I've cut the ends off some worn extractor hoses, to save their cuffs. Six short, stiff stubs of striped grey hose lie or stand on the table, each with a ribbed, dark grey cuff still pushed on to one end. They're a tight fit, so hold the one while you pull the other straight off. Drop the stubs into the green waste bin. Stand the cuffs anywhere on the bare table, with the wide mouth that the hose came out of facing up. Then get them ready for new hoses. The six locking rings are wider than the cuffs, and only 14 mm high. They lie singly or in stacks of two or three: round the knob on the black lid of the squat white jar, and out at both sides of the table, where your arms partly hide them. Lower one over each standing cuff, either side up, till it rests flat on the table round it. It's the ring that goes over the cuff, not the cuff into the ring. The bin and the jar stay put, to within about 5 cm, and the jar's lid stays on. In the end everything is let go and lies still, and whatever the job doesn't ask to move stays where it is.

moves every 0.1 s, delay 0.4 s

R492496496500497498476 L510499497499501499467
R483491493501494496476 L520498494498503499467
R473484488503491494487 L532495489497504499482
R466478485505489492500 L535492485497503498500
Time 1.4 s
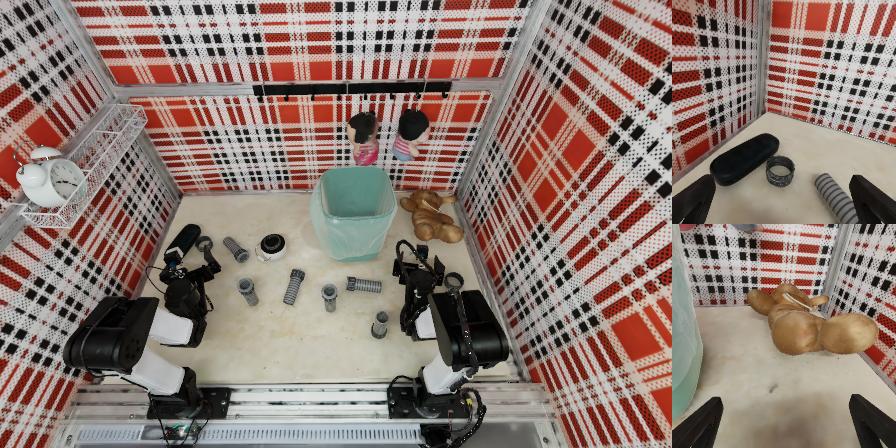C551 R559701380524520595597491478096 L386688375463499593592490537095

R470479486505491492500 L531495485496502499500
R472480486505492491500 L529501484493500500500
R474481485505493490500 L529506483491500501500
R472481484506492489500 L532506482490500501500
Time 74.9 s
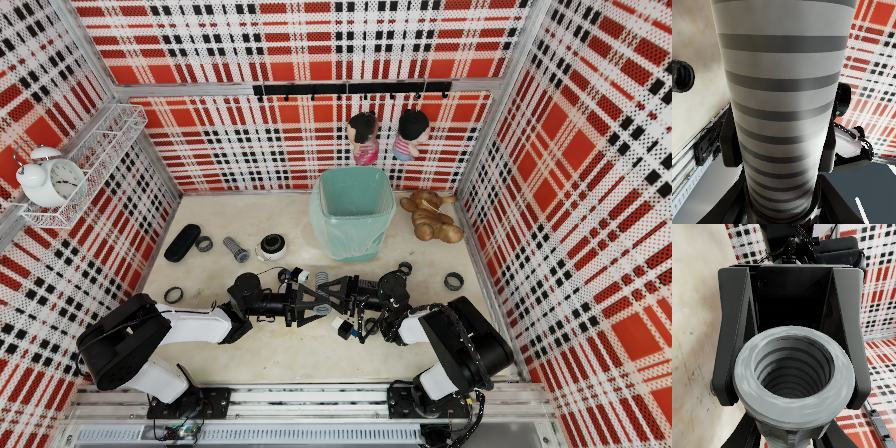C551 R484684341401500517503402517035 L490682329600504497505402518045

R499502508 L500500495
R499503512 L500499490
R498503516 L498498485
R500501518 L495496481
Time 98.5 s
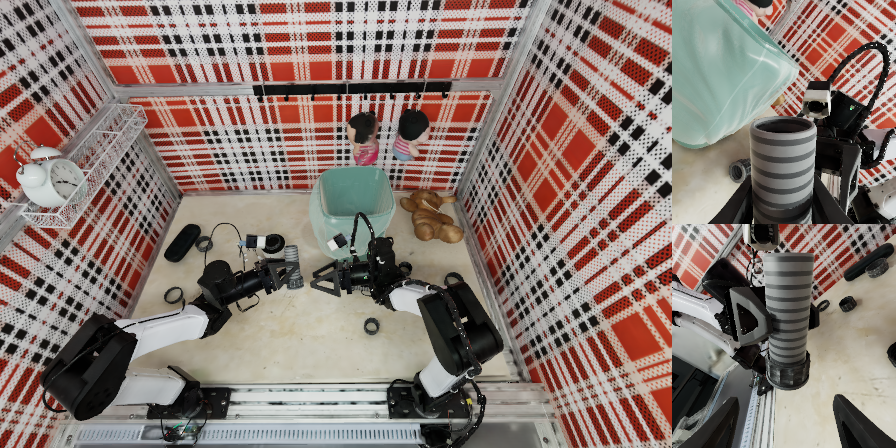C551 R480681348401508491499568573072 L470673357588502547537435434036

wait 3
R493501499
R486502498
R476503497
R470503498
R471501501
R475500504500503501500
R481497507500504501500
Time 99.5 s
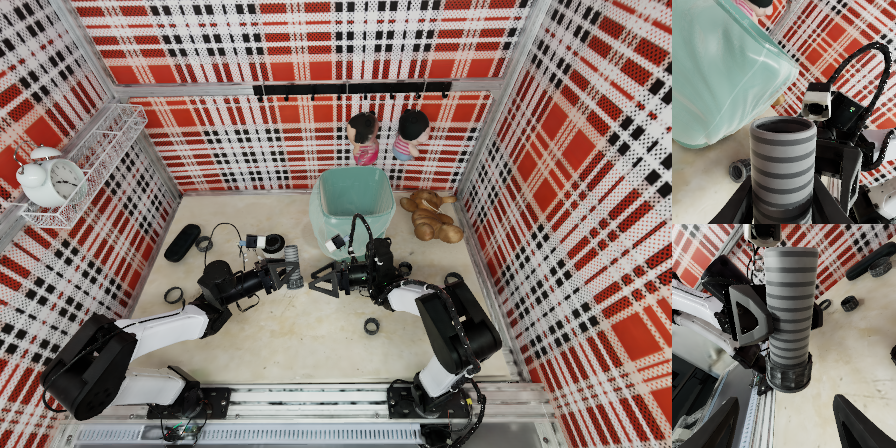C551 R477681347401508490498568574072 L470673357588502547537435434036

R485495508500504501500
R490494507500503500460
R494495505500502500460
R496498504499502500460
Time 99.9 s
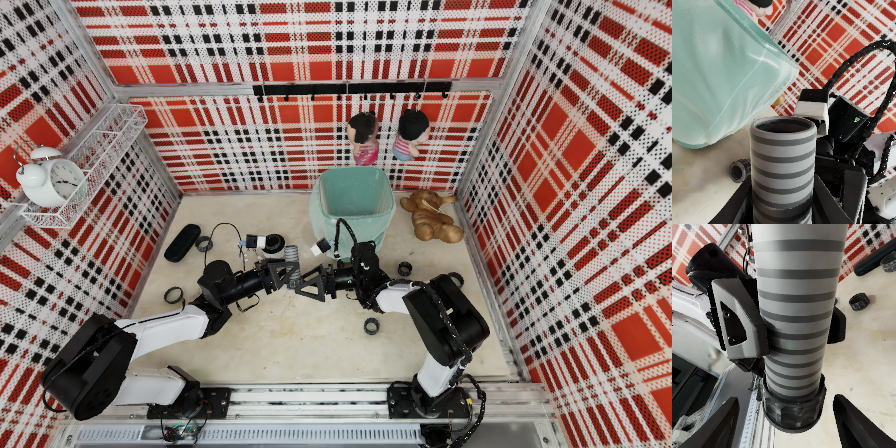C551 R468683345401508488497568573072 L470673357588502547537435434036

R497498501499501500460
R497498501500501500460
R497498501500501500460
R497501498 L500497502
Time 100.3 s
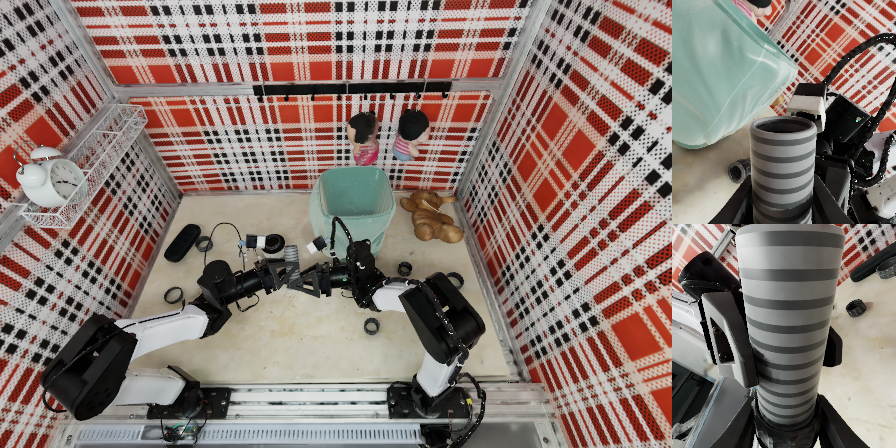C551 R466682347401508491499567574044 L470673357588502547536435433036

R497504495 L500494505
R498508492 L500491507
R500511487 L501486509
R500514483 L501484510
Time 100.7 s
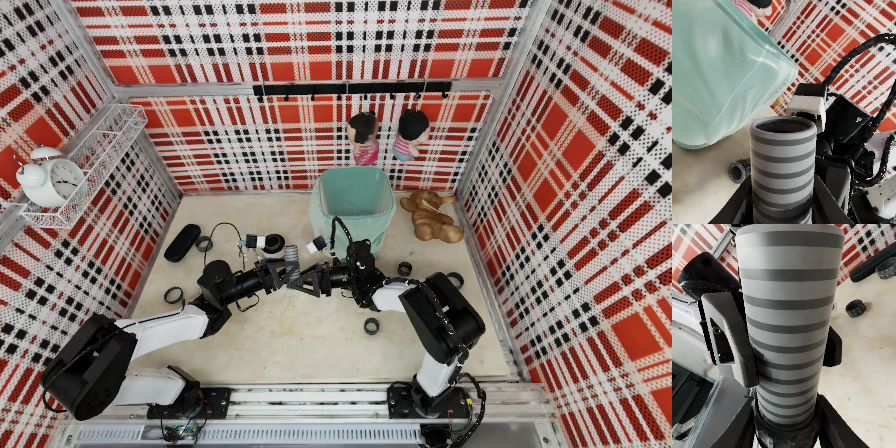C551 R466682347401508491499567574044 L470673357588502547537435434036

R501516482498497500490 L501483510
R500514483498497500490 L501484508
R503513487 L501488506
R502517487501500499490 L499486510501501502490
